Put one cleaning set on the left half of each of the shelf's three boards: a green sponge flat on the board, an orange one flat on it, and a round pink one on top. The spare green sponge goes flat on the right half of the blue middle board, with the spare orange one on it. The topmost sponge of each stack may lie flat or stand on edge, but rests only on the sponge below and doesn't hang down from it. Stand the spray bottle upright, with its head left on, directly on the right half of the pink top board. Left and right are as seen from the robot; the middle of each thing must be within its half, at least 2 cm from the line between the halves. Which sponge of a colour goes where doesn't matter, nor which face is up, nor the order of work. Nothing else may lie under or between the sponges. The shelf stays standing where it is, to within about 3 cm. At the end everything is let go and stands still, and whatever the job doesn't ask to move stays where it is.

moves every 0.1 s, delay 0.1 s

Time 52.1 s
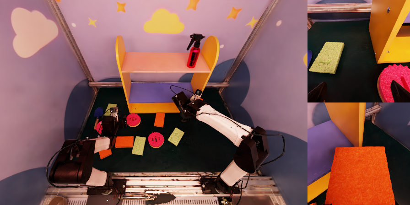C551 R563652365548558566582498442057 L439682363500543590600502499098

R462503552500481504490
R469502542501485504490
R476501545502487505490
R480500550502487506490
R479501558502487507490
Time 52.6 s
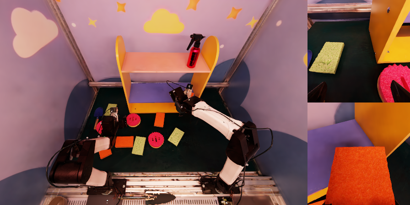C551 R554653377537559572591495458057 L439682363500543590600502499098

R481502548502489506490
R481505546502489506490
R481506545502489506490
R482505548502489507490
R485506545502491507490
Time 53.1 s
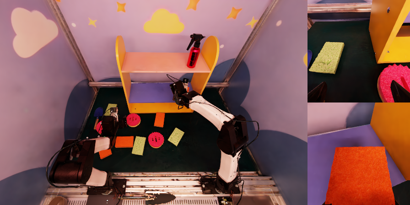C551 R551655391529561574594494468057 L439682363500543590600502499098

R487503533503493507490
R487504527503494506490
R487505525503494506490
R488506527504495507490
R490508526504495507490
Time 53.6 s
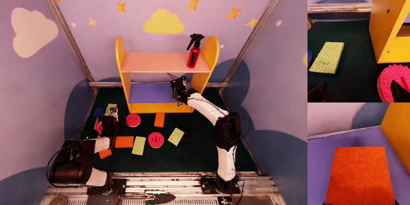C551 R549658398525563574596494473057 L439682363500543590600502499098

R491507525504496507490
R491502523505496507490
R491503521505497507490
R491503520505497507490
R491506520505497506490
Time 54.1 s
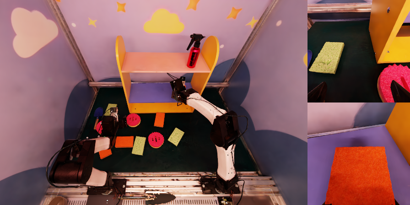C551 R549660400523563574597495475057 L439682363500543590600502499098

R492507519504498506490
R493507518504498506490
R494506516503498506490
R494504516504498506490
R494504516504498506490
